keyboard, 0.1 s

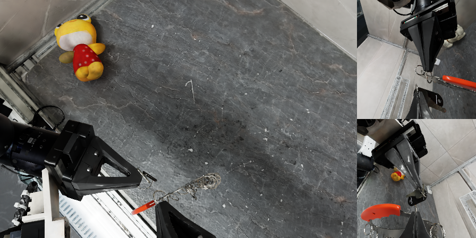R -16 388 -20, -49 21 85, 55 -67 49, 1. L -63 382 25, 96 1 -26, -10 93 -35, 2. Camera 750, 0 97 26, 100 0 0

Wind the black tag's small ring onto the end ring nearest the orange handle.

R> x1 L> d1 f2 s2 x2
